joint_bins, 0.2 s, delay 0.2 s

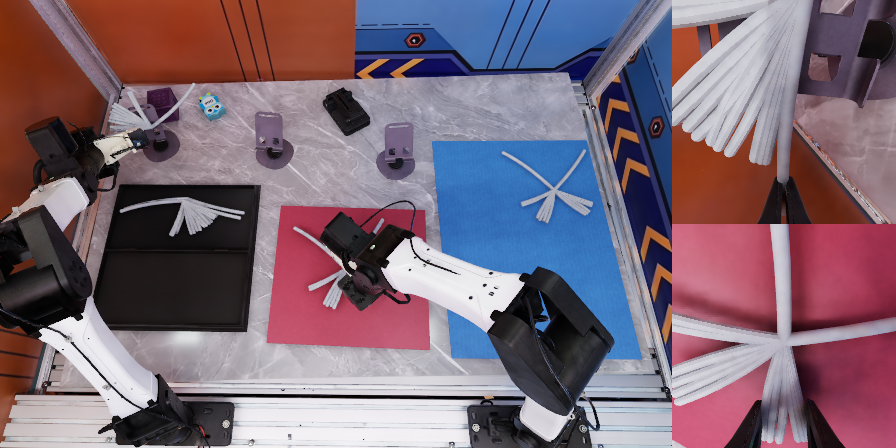R joints 49 111 72 -46 1 7, 243 -28 30, 8 8 -99, 67 -74 -1, 31. L joints 25 125 82 8 9 90, 545 525 88, 81 19 -56, -52 -23 -82, 4. Camera 18 4 863, 40 3 -92, 1 -100 -2

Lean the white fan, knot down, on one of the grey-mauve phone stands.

128 127 127 129 128 127 0 128 128 125 131 128 127 0
